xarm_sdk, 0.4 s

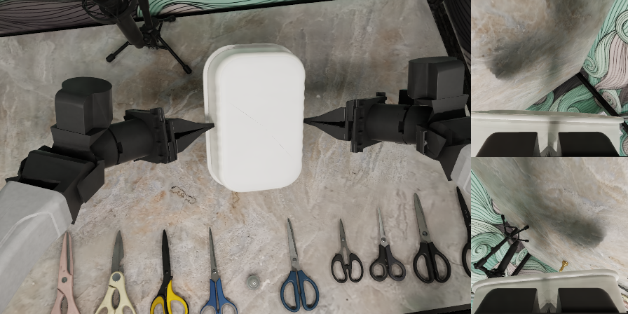R 383 -151 166, 46 66 -60, -84 9 -54, 0. L 383 18 194, 38 -74 -55, 82 -2 58, 0. Camera 139 6 735, 33 -5 -94, -14 -99 0
right.set_servo_cartesian([383.1, -151.0, 166.4, -137.9, 36.2, -68.0])
right.set_gripper_position(0)
left.set_servo_cartesian([383.4, 17.8, 193.8, 133.7, 36.8, 56.6])
left.set_gripper_position(0)

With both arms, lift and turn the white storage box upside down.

right.set_servo_cartesian([390.4, -131.3, 182.4, -151.2, 39.5, -72.9])
left.set_servo_cartesian([385.9, 0.0, 188.3, 151.7, 41.1, 68.2])
